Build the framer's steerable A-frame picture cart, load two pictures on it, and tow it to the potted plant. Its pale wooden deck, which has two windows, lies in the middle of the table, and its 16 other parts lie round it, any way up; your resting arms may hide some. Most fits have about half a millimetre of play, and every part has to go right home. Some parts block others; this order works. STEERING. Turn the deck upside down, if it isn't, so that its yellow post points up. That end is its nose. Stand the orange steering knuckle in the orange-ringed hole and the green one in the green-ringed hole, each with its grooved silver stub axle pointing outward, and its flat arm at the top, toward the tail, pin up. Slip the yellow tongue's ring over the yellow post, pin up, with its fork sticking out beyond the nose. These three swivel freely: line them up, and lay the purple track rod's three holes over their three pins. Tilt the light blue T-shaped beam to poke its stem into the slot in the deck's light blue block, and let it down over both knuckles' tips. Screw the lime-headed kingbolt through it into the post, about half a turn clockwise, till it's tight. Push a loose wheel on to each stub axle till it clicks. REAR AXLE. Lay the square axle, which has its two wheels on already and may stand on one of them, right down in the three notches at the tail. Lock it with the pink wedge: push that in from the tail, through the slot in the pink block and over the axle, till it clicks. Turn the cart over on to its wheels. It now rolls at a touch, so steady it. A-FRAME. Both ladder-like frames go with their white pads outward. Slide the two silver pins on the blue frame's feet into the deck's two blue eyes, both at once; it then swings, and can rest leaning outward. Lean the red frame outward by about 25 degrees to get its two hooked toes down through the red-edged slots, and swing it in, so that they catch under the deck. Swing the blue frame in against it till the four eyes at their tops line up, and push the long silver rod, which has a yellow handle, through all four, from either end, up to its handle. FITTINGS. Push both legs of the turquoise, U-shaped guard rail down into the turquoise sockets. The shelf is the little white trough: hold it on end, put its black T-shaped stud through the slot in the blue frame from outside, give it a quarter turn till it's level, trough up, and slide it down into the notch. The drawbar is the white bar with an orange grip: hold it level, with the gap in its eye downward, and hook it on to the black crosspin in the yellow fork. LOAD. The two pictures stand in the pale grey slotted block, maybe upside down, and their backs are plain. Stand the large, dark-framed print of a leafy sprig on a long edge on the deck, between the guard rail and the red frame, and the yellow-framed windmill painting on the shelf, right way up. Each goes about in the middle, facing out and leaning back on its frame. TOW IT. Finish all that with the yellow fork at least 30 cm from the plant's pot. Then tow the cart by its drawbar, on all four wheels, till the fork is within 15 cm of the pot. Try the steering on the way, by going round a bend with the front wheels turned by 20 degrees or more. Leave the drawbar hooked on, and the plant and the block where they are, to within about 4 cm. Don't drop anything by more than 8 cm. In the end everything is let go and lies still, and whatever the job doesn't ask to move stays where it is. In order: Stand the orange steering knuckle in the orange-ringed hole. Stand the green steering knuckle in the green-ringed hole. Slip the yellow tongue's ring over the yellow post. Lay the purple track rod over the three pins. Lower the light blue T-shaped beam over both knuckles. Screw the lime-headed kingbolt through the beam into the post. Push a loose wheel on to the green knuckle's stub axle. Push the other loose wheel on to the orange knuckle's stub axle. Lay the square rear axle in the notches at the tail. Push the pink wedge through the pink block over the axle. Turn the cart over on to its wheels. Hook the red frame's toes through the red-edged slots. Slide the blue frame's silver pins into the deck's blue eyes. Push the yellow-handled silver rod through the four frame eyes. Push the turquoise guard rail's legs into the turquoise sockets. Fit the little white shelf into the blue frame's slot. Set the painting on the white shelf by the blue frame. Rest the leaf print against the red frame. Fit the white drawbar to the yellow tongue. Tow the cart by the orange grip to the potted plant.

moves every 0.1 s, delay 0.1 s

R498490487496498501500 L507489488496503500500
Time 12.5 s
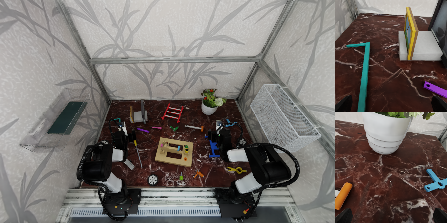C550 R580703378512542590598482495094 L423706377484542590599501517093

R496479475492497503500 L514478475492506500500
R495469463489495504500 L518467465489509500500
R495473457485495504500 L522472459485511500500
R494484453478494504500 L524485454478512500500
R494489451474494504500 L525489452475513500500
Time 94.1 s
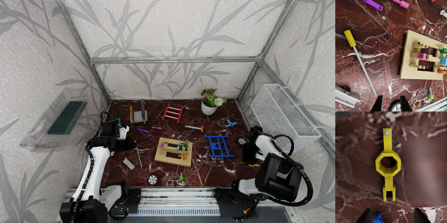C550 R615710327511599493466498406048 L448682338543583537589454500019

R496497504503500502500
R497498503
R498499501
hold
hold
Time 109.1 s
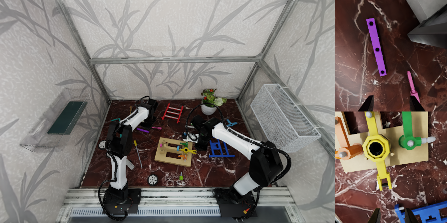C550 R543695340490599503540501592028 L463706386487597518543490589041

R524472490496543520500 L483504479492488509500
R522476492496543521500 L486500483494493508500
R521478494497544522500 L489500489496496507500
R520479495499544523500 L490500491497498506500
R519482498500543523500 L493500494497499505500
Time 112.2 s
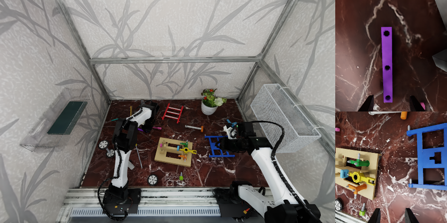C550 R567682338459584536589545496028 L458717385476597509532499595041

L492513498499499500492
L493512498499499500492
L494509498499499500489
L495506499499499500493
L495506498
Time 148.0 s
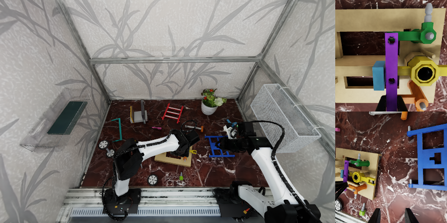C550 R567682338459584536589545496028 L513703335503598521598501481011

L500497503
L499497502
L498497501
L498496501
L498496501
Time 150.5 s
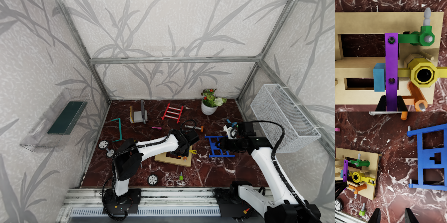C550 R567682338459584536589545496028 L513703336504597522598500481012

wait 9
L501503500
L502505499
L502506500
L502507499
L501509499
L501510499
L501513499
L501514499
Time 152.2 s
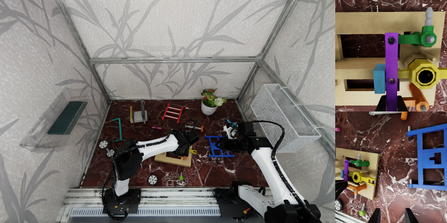C550 R567682338459584536589545496028 L513704336504597522598500481012

L500512499
L501509499
L500508499
L500507498
L500507498
L500507498
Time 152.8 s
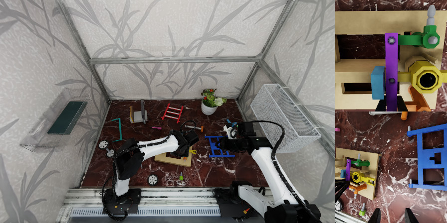C550 R567682338459584536589545496028 L513706336504597522598500481012

L500506498
L500504498
L500504499
L500504498
L500504498
L500500500
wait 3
R515509519495511499500
R530518539489521497500
R541522555486529496500 L500500500500500500514
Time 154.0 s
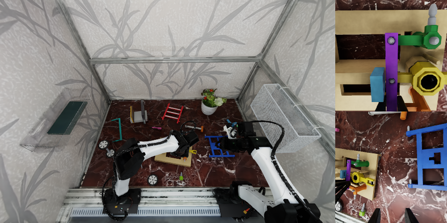C550 R569684341462586535589544488028 L513706336504597522598500481012

R546524563485532494500 L500500500500500500508
R546520561487532493507 L500500500500500500506
R545515559489532493507 L501498500
R546517557488533493508 L501487498
R547521554486534493500 L500479495
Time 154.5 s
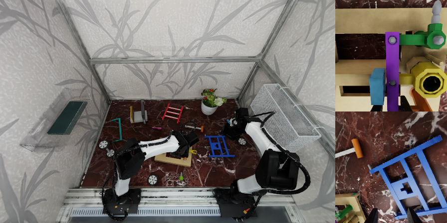C550 R584694363477594526581533451034 L513707336503598522598501481019

R546523551484534493508 L495467495501499497500
R545523548483534493506 L490456496502498495500
R544523543482533494506 L471447498503497490500
R544524538481533494500 L454444500504495486500
R540523530481531495500 L436451502505493484500
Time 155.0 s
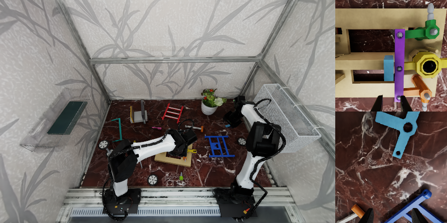C550 R603704392492598516554517417045 L506696334508597523599496484019

R536522521480529495500 L432458503505494484500
R523516502483520497500 L433467503505496483500
R512510487486512498500 L436471504505497482500
R504506476488507499500 L439476503506498482500
R504503483491504498500 L445479502507500483500
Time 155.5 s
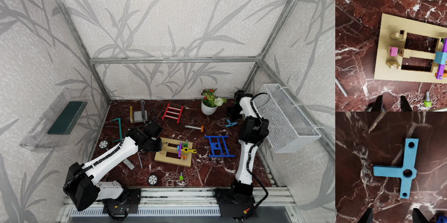C550 R611709401497600505534506406045 L473685337522593530597477500019

R504502488494503498500 L451485500507502484500
R504502490495502498500 L456490499506504485500
R504503493496502498500 L460494498506505486500
R503503495497501499500 L463496498506506487500
R502502497 L481494497506508490500
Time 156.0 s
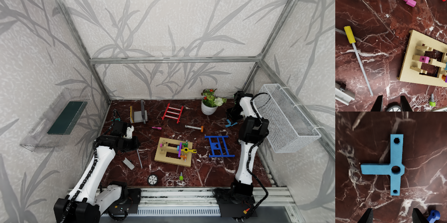C550 R611709398499600500532501405045 L449684338534587537591460510019

R502502499 L499492496506510493500
R501502501 L512492496506511496500
R500502501 L510493498505508497500
R500502501 L507493499504505498500
L506493499504504498500
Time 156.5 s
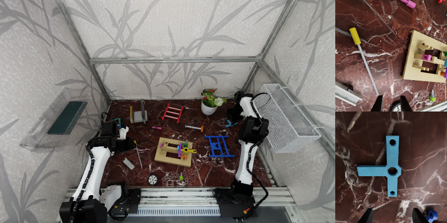C550 R612710397499600499532500405045 L447683338540584537590456504019

L505494499503503498500
L503495500503502499500
L502497500
hold
hold
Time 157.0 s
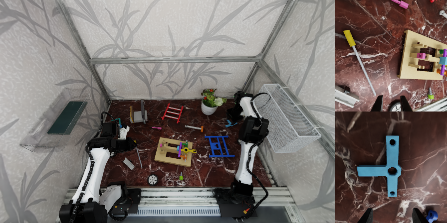C550 R612710397499600499532500405045 L448682338542582538589454500019

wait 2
R499510500
R498518500
R498518500
R499515502
R499512505503500501500
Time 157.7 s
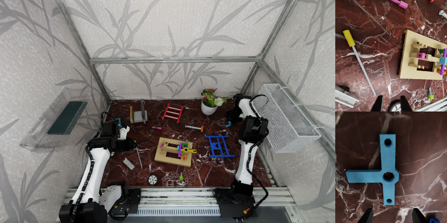C550 R612715397499600498532498405045 L448682337542582538589454500019

R499513503
R498510503
R498507503
R498506503
R497507502
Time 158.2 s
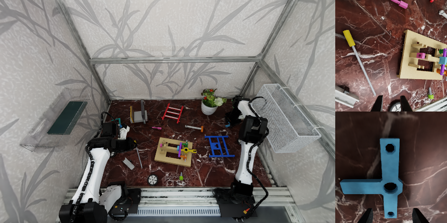C550 R612719397499600499532499405045 L448682337542582538589454500019

R497508501
R497509500500500501492
R497507501501500501492
R497506501500500501489
R497505500500500501493
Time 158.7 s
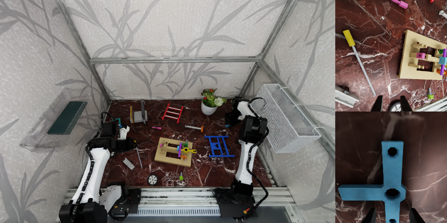C550 R612722397499600500532500405035 L448682337542582538589454500019

R497502500
R497502500
R497502499
R497502499
R497500500
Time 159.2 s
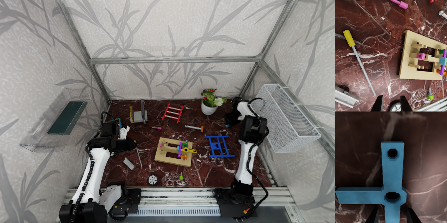C550 R612722397499600500532500405032 L448682338542582538589454500019

R497500500
R497500500500500501492
R497500500500500501492
R498500500500500501484
R498500500500500501485
R499500500500500501488
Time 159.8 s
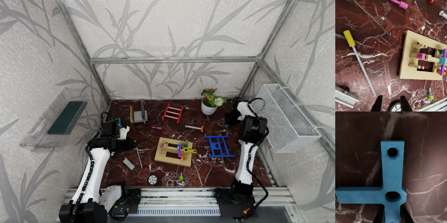C550 R612722397498600500532500405015 L448682338542582538589454500019

R499500500500500501490
R499500500500500501494
R499500500500500501494
R499500500500500500494
hold
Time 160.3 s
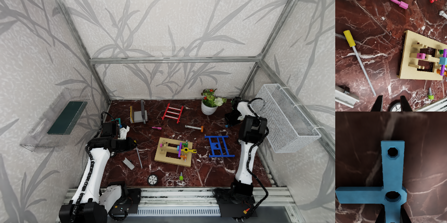C550 R612722397498600500532500405015 L448682338542582538589454500019

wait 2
R500486498 L508503504502513501500
R499473496 L516506508505527501500
R493468482499497499490 L523509512508538500500
R489465471500494498490 L528507515512544498500
R482464459501491497490 L530506514515546496500
R477461459504487496490 L531502513518546494500
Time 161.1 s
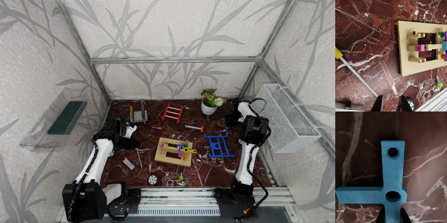C550 R609719387496600493533494406015 L454688342552582523583457465019

R470461461506484495490 L531502512519545492506
R468463461506482495490 L531504510520544490506
R464464458505480494490 L532505509521544488507
R461464455504478494490 L532506508522543486500
R455463455503476493490 L533507508523542484500
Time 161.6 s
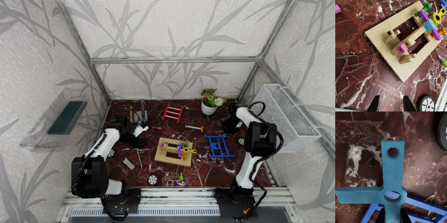C550 R594709369498600493550494414015 L462692346565575509554462425027

R451463455503476493490 L532508507524541482500
R447465456501475493490 L532508506525539479506
R446468456499475493490 L532509505525537478506
R443473459498476493490 L530508503525534477500
R442477461498477492490 L529507502524531477500
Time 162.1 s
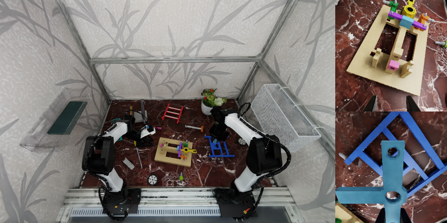C550 R569698352505600495577493437015 L472699351577563493506481402033

R440483465498477492490 L520501500517521481500
R438485471500478493490 L513496499510512486500
R440496475500479494490 L508492497504506490500
R443506476500480493490 L506493497501503492500
R456512482500486494490 L506494497498502493500
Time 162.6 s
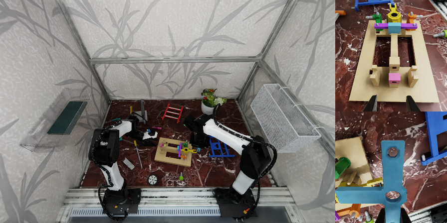C550 R537696337513599493595485471015 L477701352583555486483501402033

R465512490502490496490 L505495496497501494500
R477511500503496498490 L504496496496500496500
R481510506504499499490 L503498495496500497500
R488504509504500500490 L502499496496500499500
R491499507505500501490 L501501497497500500500
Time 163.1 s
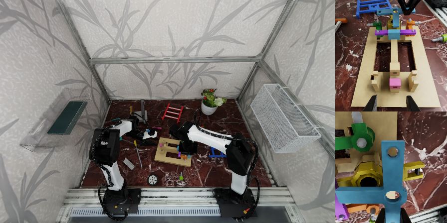C550 R527704333518598491596480480015 L479700352585550485482501402033

R495494506505500501490 L500501498
R495494506505499501490
R495494506505499501490
R495494506505499501490
R495494505504499501490
